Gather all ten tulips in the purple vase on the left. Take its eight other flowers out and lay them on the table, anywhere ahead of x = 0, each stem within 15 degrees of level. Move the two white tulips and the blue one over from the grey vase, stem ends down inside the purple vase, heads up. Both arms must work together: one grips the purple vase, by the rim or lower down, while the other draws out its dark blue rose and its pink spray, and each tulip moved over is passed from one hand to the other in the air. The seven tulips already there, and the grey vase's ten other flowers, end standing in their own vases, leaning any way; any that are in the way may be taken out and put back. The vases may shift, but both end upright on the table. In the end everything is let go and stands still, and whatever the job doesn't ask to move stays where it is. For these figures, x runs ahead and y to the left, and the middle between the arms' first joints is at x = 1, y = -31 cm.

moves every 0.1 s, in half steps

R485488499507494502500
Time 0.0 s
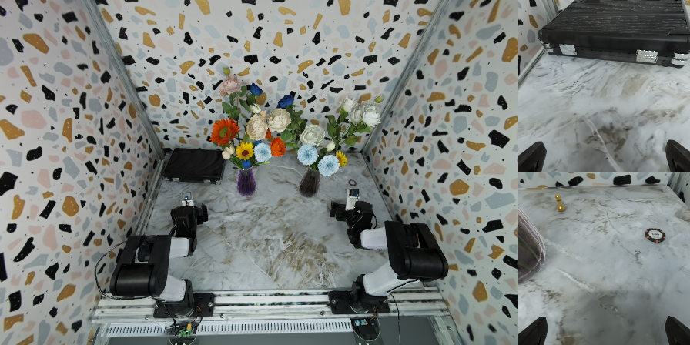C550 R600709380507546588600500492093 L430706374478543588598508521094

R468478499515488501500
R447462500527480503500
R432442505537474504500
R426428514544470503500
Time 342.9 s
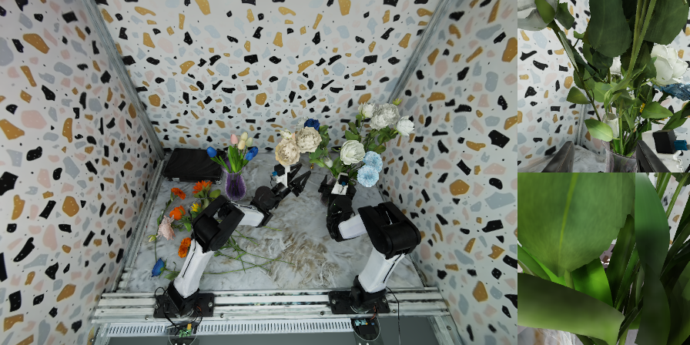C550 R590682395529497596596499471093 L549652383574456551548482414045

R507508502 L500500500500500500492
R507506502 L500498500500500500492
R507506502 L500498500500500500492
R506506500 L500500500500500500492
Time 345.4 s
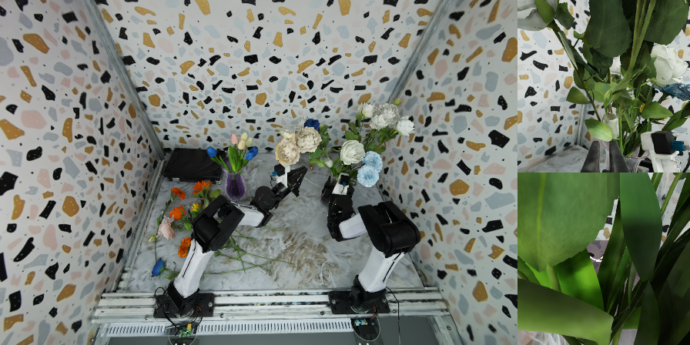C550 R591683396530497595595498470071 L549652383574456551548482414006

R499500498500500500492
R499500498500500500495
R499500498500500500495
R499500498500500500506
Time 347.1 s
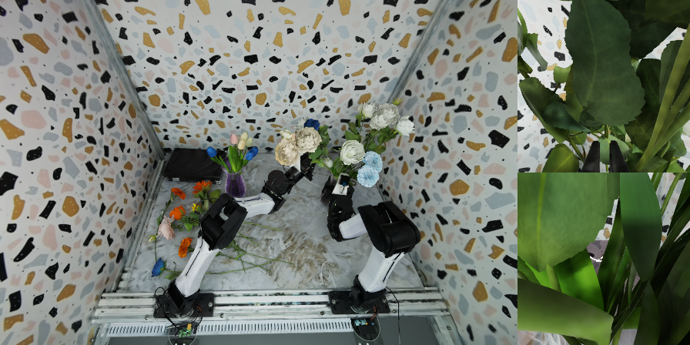C550 R591683396530497595595498470071 L560638390573452548546483413006

L524536502492498507500
L525532493492498507500
L526528484494498506500
L524524485496496506500
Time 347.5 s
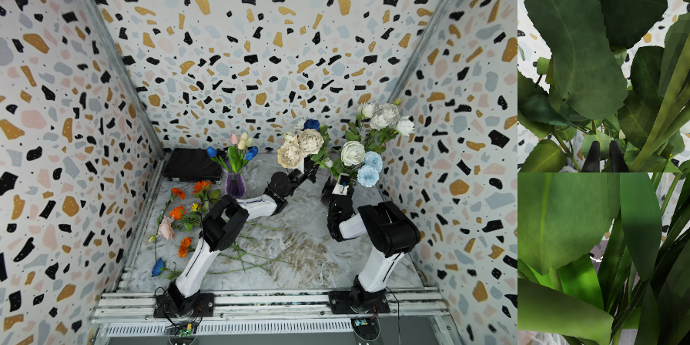C550 R591683396530497595595498470071 L563639387574453549546482413006

L521522486496496506500
L514522493496496506500
L511522494496496506500
L509520495496496508500
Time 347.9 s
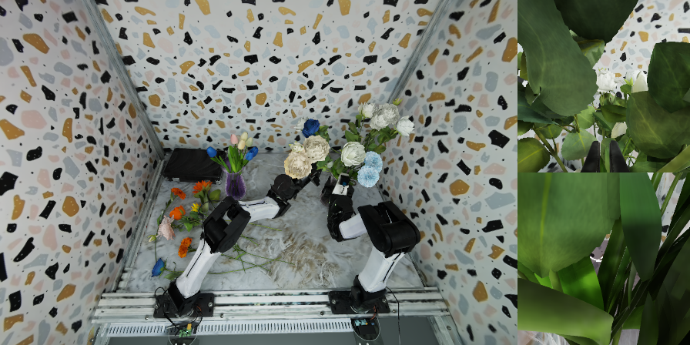C550 R591683396530497595595498470071 L565639385574453549546482413006

L508518493496496508500
L511516490496496506500
L509512490498496505500
L504510494
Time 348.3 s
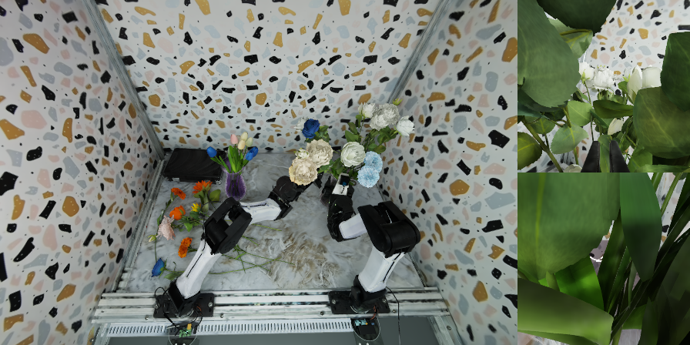C550 R591683396530497595595498470071 L567640383574454549546482413006

L499510498
L498508501
L498508501
L496508501
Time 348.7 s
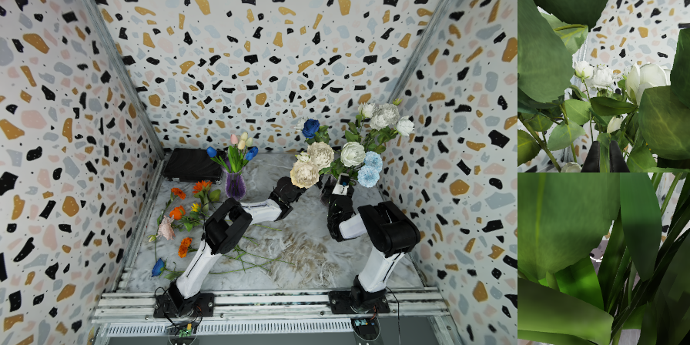C550 R591683396530497595595498470071 L567641383574455550547482414006

L496506501
L498498501
L497490499
L497488499
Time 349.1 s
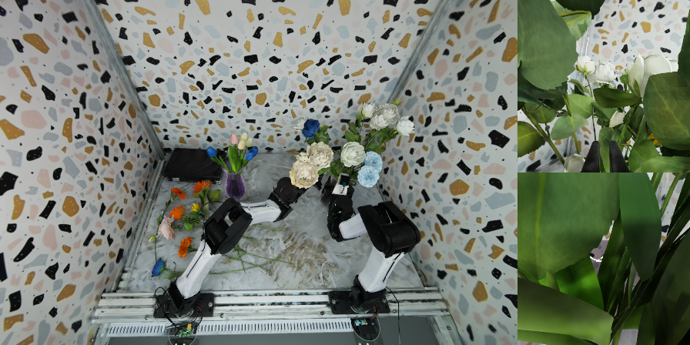C550 R591683396530497595595498470071 L567642383574457551548482414006

L497490499
L499496498
hold
hold
hold
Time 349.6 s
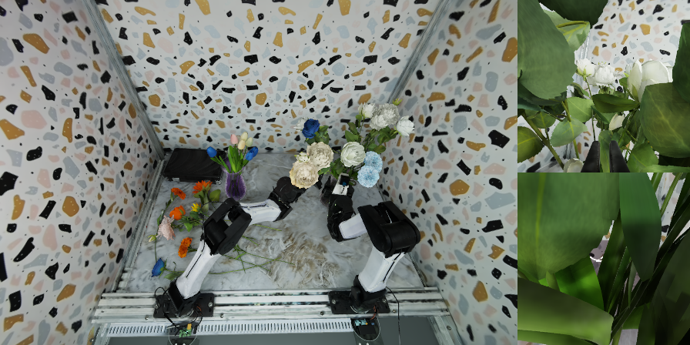C550 R591683396530497595595498470071 L567641383574456551548482414006

L484510497500502500533
L468520494500502500533
L451530488500502500517
L439528490
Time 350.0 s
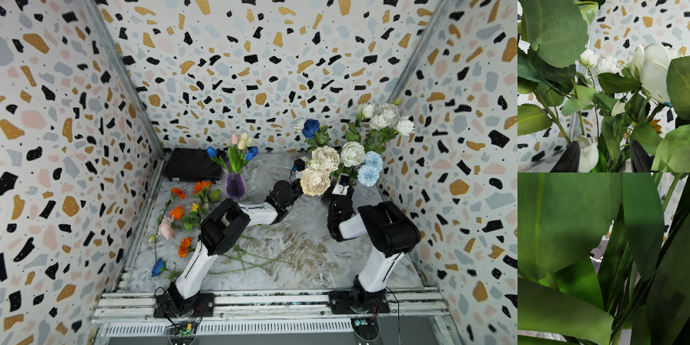C550 R591683395530497595595498470071 L563647382575460552549481415038

L454532497490504491500
L478534499482506485500
L497524499483506487500
L507532502479506488500
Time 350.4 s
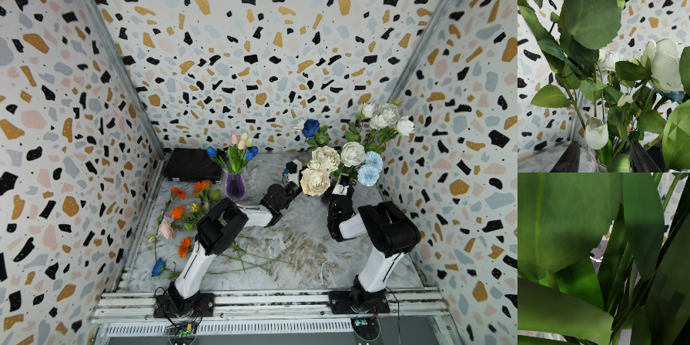C550 R591683395530497595595498470071 L558650382574460554548475416038

L511544507476504492500
L517552507474504492500
L520560508475504496500
L517562511478502499500
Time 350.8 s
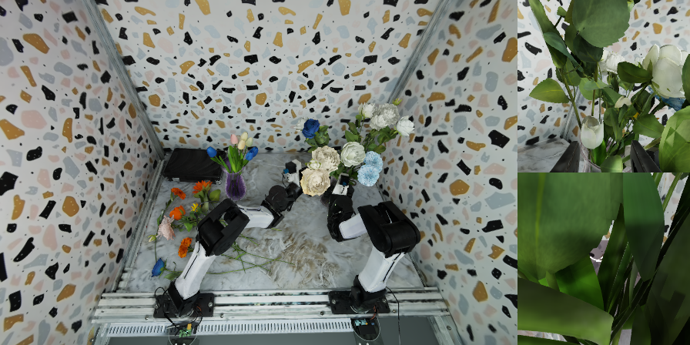C550 R591683395530497595595498470071 L559650381573460556545466418038

L517566513479502501500
L518568515479502501500
L520568514479502501500
L522568513480502503500
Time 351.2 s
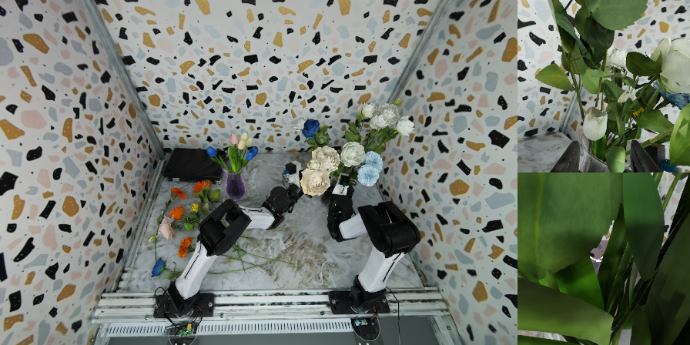C550 R591683395530497595595498470071 L560654382572463559545460420038

L519564512482502502500
L517554511486502503500
L515546512488502502500
L512544510491502503500
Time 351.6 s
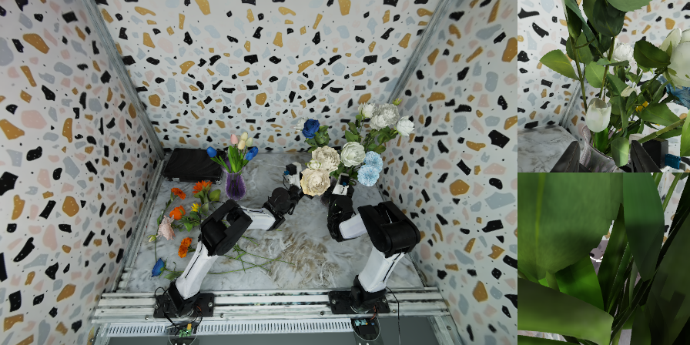C550 R591683395530497595595498470071 L561656382572465560544457422038

L514542510492502503500
L514540510492502503500
L512540509492502503500
L511536507494502502500
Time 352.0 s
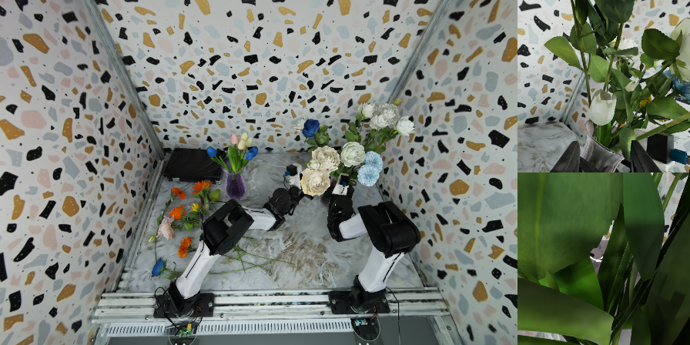C550 R591683395530497595595498470071 L562659383573468560544455422038

L506520504
L503504501
L502492499
L499490498
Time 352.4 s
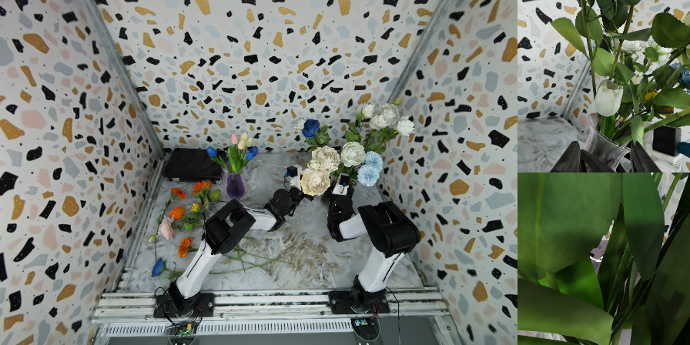C550 R591683395530497595595498470071 L562662383573469561544454423038

L499494498
hold
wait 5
L513490508500496500500
L528482518499492498500
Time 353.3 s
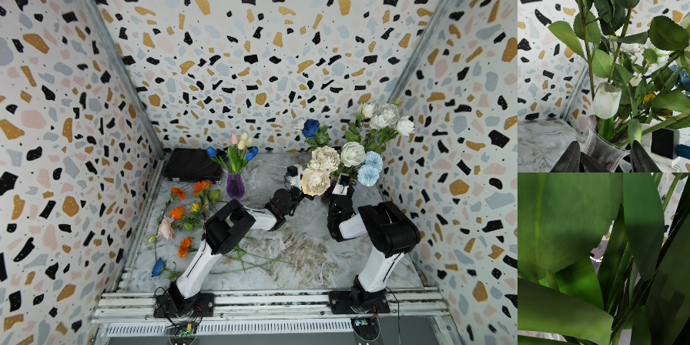C550 R591683395530497595595498470071 L563660384572467561544454423038

L540478528497490499500
L544492533495490504500
L535514532493490509500
L529526534491492512500
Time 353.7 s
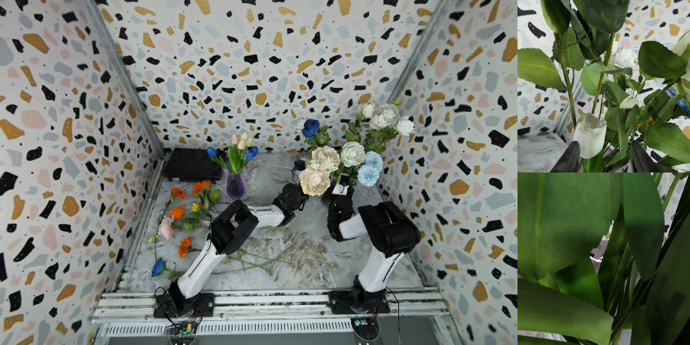C550 R591683395530497595595498470071 L569653386569463562544453424038

L524528532493492511500
L523524528495494510500
L519520523495496510500
L516518522497496510500
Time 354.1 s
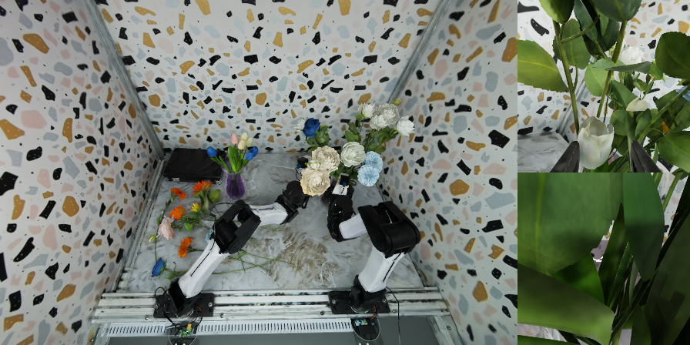C550 R591683395530497595595498470071 L572653390568465564546452425038

L516516520496498508500
L518516519496498508500
L518518519496498508500
L514520514496498508500
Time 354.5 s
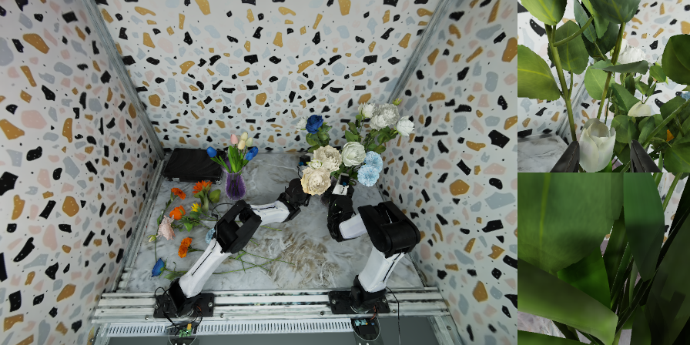C550 R591683395530497595595498470071 L574652392568465565547452425038

L508522512496498508500
L507524508497498510500
L505522509496498508500
L505520509498498507500
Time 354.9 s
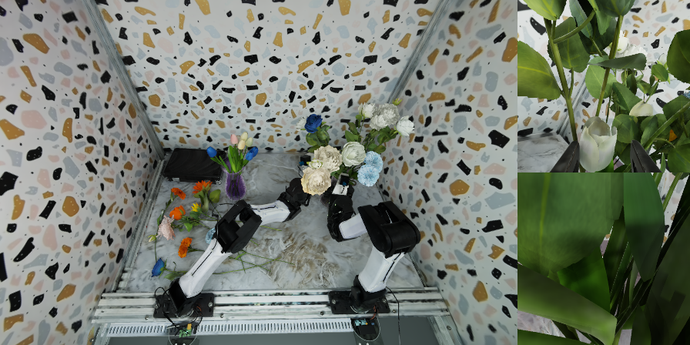C550 R591683395530497595595498470071 L574653392568466565547452426038

L505520509498498507500
L505518507498500507500
L503512503
L501504502
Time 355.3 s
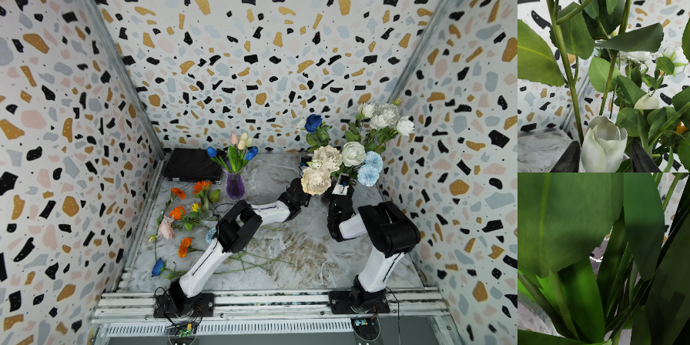C550 R591683395530497595595498470071 L575655393569469566549453427038

hold
hold
hold
L499496498
L499496498
L499496498
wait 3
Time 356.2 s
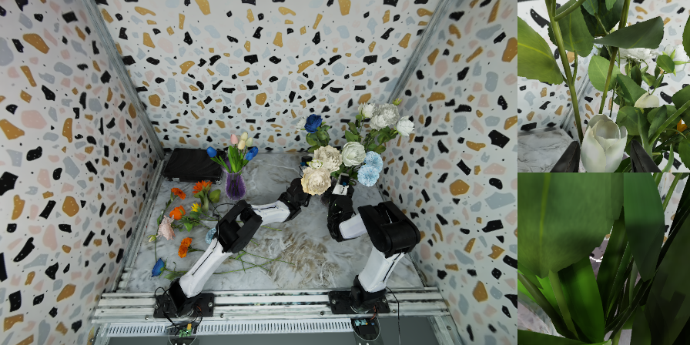C550 R591683395530497595595498470071 L575656392569469565549453426038

L498496501501500497495
L500496500501500497495
L500496500501500497493
L500496500501500497493
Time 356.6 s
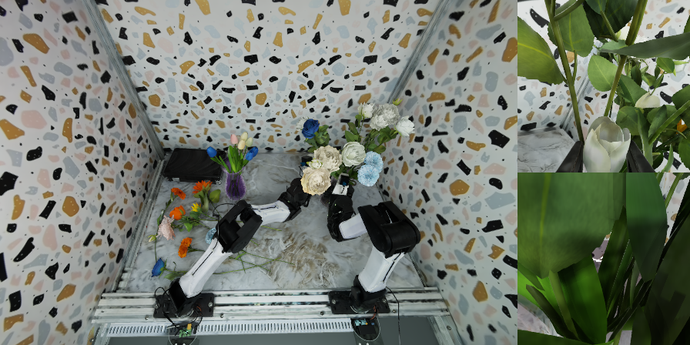C550 R591683395530497595595498470071 L575656392569469565549453426031

L500496500501500497493
L501496502502500499493
L501496502502498499495
L501498502502498499495
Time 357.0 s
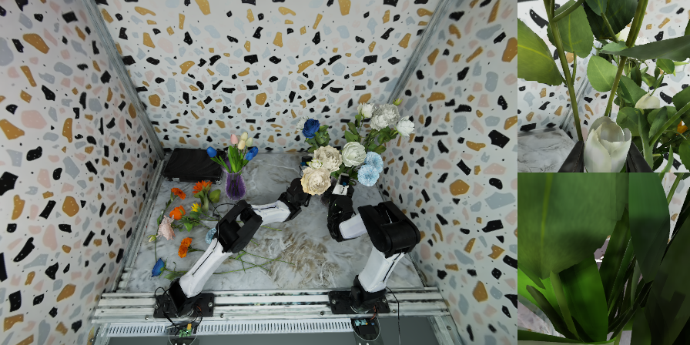C550 R591683395530497595595498470071 L575655392569469565548453426030

L500498500500500500506
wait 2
L496484499502502489500
L492472496505504477500
L480448497506506464500
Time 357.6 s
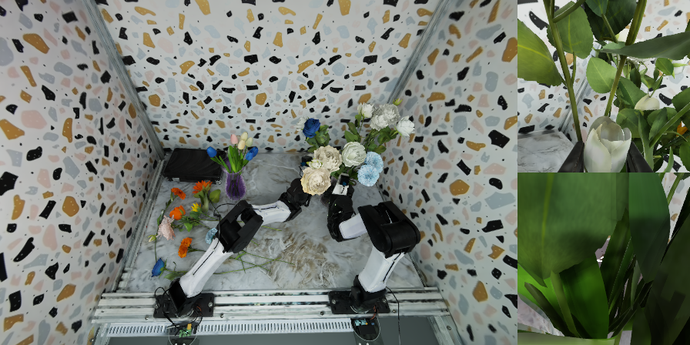C550 R591683395530497595595498470071 L575655393568466565547453426030

L464426496505508456500
L448406497501506455500
L437392497498504460500
L427388499493504464500
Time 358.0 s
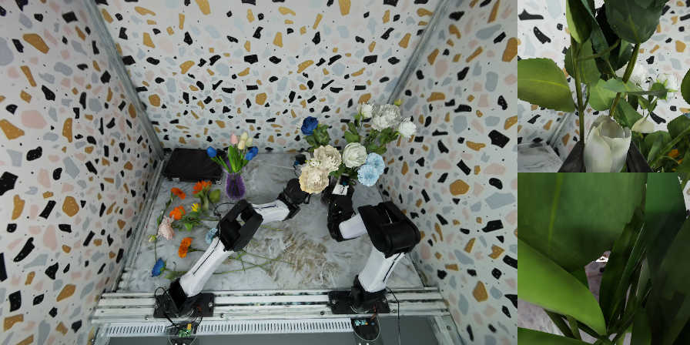C550 R591683395530497595595498470071 L571650394564457564539446425030

L417378500492502467500
L407372502489500464500
L402382505489500464500
L401402508485500463500
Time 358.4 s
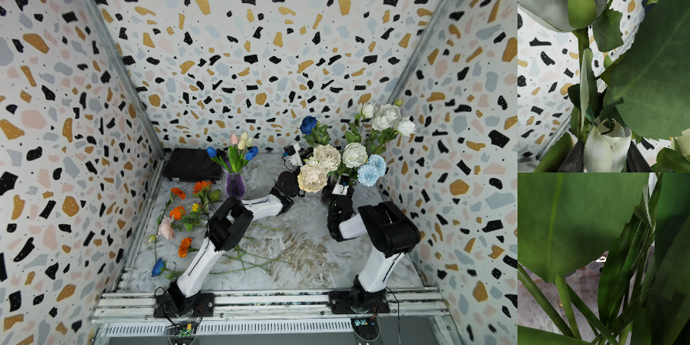C550 R591683395530497595595498470071 L560637396558452567532438428030

L400418512483502464500
L405420515484504467500
L408416516487506471500
L419406516493512479500
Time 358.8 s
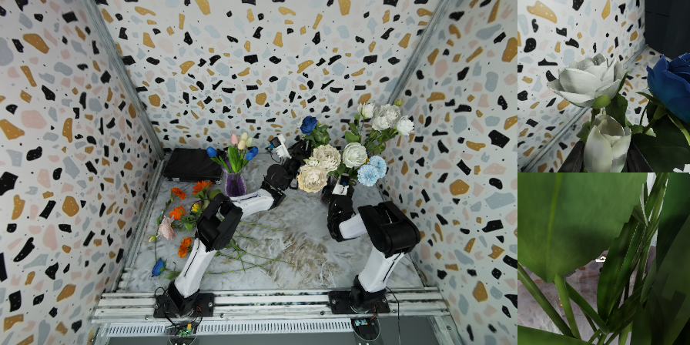C550 R591683395530497595595498470071 L547627400551449569522430432030

L429402515495516485500
L445406511497520492500
L456406507499524496500
L461404503499526498500
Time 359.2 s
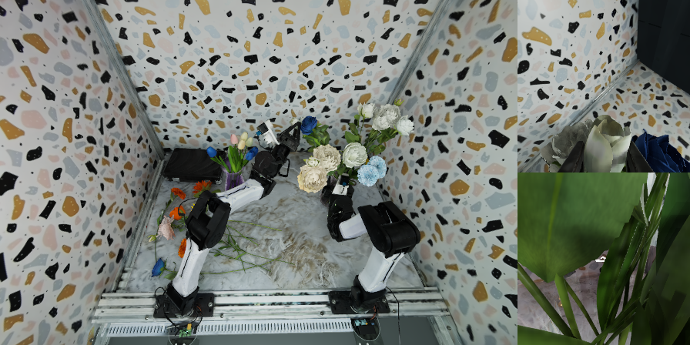C550 R591683395530497595595498470071 L538615405552446566514429431030

L456400503499526498500
L454396502499526498500
L454394502499526498500
L456396501499526498500
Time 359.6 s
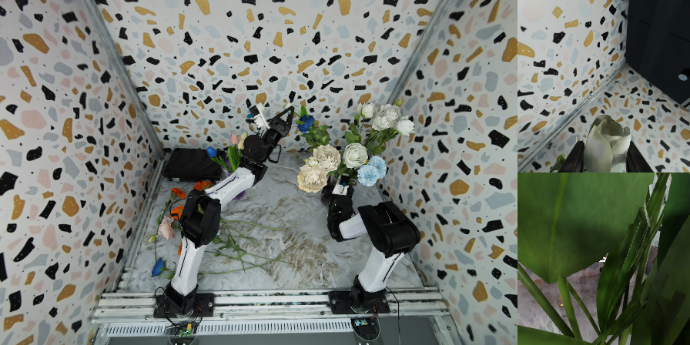C550 R591683395530497595595498470071 L530601409557443559506431428030

L456398501499526498500
L461410503498526501500
L467426510494526502500
L480454520489524506500
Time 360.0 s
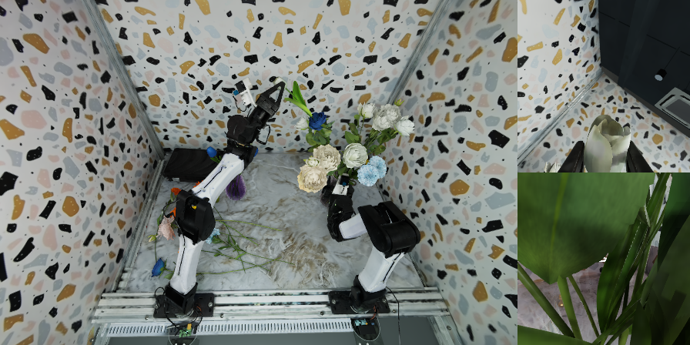C550 R591683395530497595595498470071 L521580407559435548496438422030

L489482534484522508500
L504514535480518509500
L511530530477514508500
L517536524479510507500
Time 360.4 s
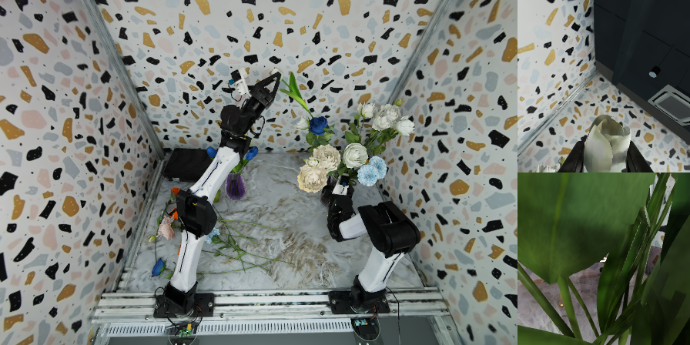C550 R591683395530497595595498470071 L519577410563437545492437423030

L515530518483506506500
L510524516487504505500
L507520514486504503500
L506518511490502501500
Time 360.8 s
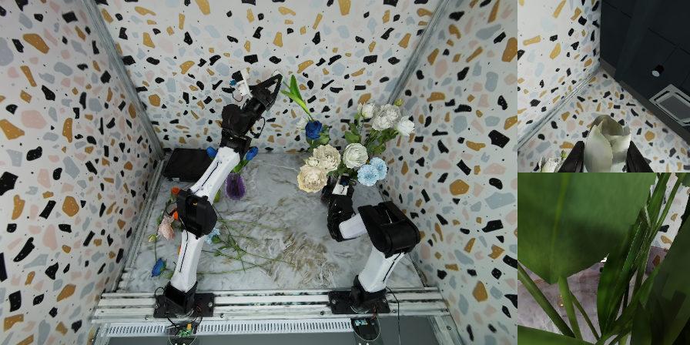C550 R591683395530497595595498470071 L520579411565440547491433426030

L503512509492502501500
L502508506
L501506504
L501504502
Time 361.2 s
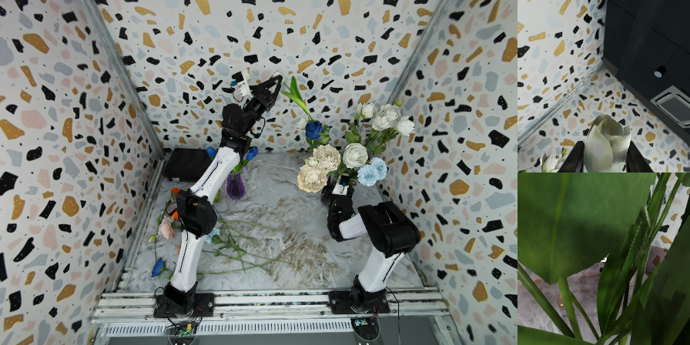C550 R591683395530497595595498470071 L520580411565441548491431428030

hold
hold
hold
hold
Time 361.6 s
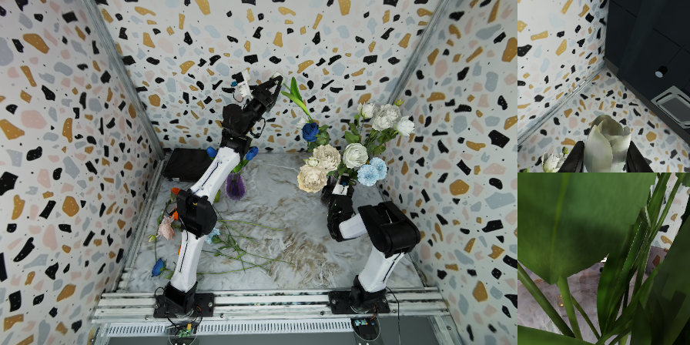C550 R591683395530497595595498470071 L521580412566442548491431428030

L499496498
L499496496
L499496496
L499496496
L499494496
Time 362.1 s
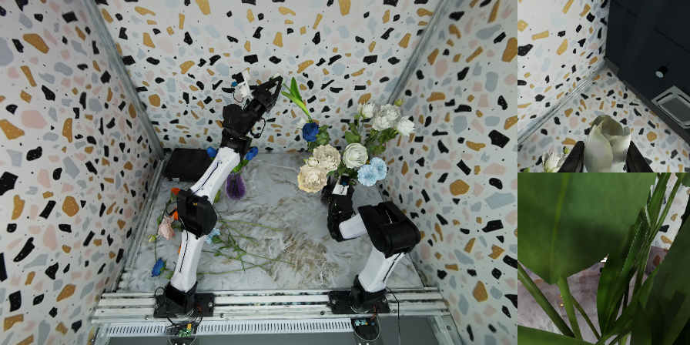C550 R591683395530497595595498470071 L521581412566442548491430429030

L499494496
L499494496
R500500500500500500523 L478508499506500511500
R500500500500500500523 L457524505509500520500
R500498500500500500514 L436540500513498531500
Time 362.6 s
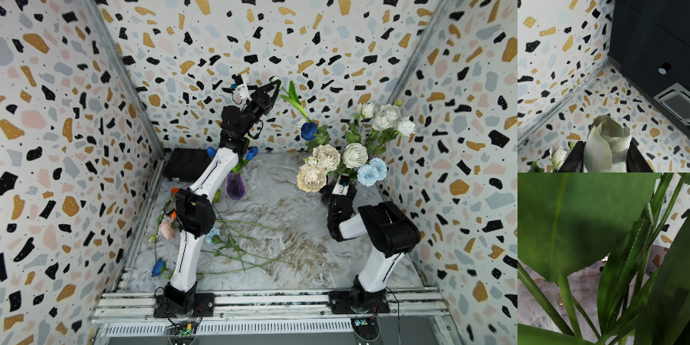C550 R591683396530498595595498470092 L518586414569446548494429430030

R499498498 L422536483521498539500
L440514470522498532500
R493496481 L470496434525500529500
R489494464 L495488402527502528500
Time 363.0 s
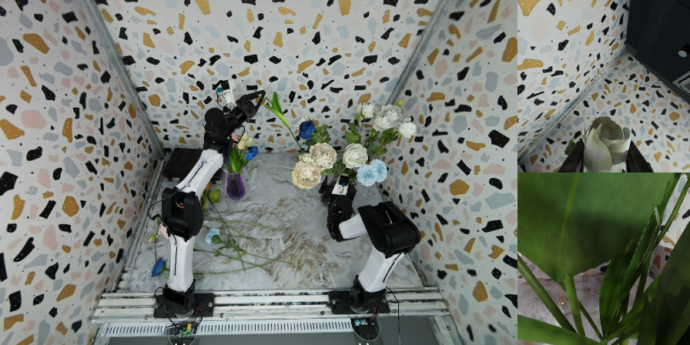C550 R590683395529498596596497471093 L508596415576458549508431428030

R483490442 L508492380525502529500
R486488431 L508484374527500528500
R493488439501504502500 L506482394525500523500
R493488434496504501500 L508494404521498522500
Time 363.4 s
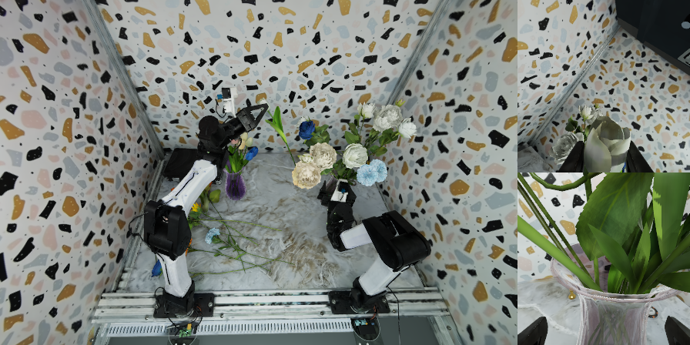C550 R586680386528496596596498472093 L509596398582463544515439422030

R491488429492504503500 L509512412517496524500
R490494431492504501500 L509522425511496524500
R486498437489500500500 L507518419513496523500
R482510443487496498500 L504516416514496522500
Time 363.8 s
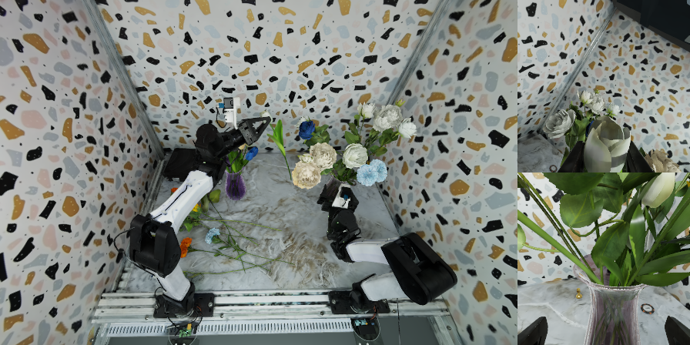C550 R582674375525495597597500475093 L511601386585471543522445420030

R479512448486494497500 L501518421512496521500
R472506451486488497500 L501518419511494519500
R464504453485482495500 L496522418511494517500
R464508458487480494500 L496526429507492514500
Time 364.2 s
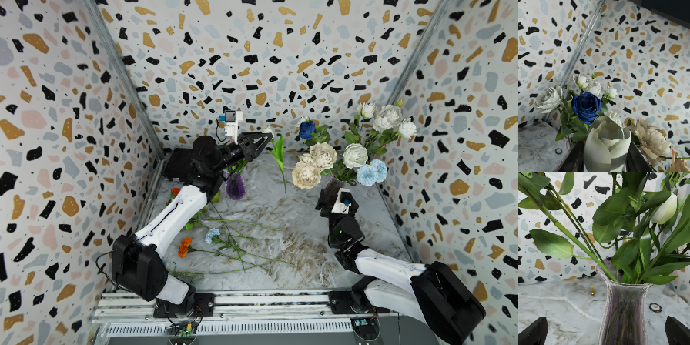C550 R576667367516494599599501484093 L511605372588477542526450417030

R459510457487478492500 L491526429508492512500
R450514456484474491500 L490526429508490510500
R454512459484476491500 L490528436506490511500
R451504458486474490500 L487522435508490510500
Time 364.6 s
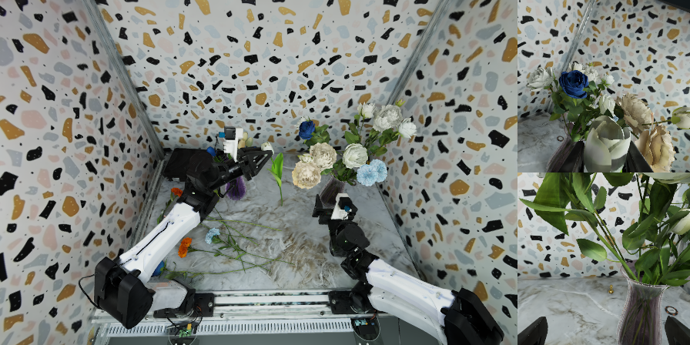C550 R568664359502495600600500498093 L511610360589480542530454416030

R445500460488472490500 L488522436507490508500
R440488458490470491500 L488528436505492509500
R440476456494470494500 L487530435506492511500
R439474454493470492500 L488530436506490511500
